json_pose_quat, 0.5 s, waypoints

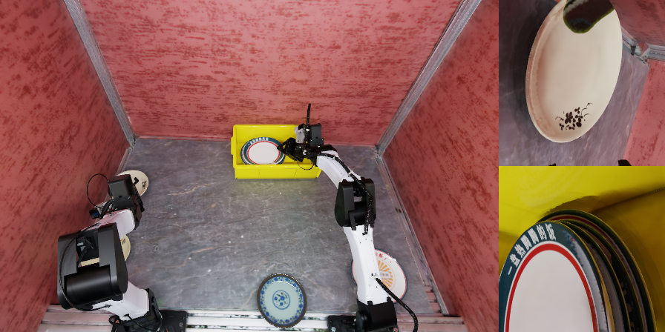R 644 -101 72, 56 58 -59, 6 -74 -67, 27. L 378 454 94, 68 39 -62, 53 31 79, 31. Camera -114 56 883, 63 -2 -78, 2 -100 4
{"right": {"position": [0.644, -0.101, 0.072], "rotation": [0.349, -0.889, 0.080, -0.285], "gripper": 0.027}, "left": {"position": [0.378, 0.454, 0.094], "rotation": [0.221, 0.450, 0.779, 0.377], "gripper": 0.031}}

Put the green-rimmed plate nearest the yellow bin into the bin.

{"right": {"position": [0.640, -0.118, 0.095], "rotation": [0.254, -0.906, 0.052, -0.335], "gripper": 0.028}, "left": {"rotation": [0.220, 0.451, 0.778, 0.377], "gripper": 0.030}}
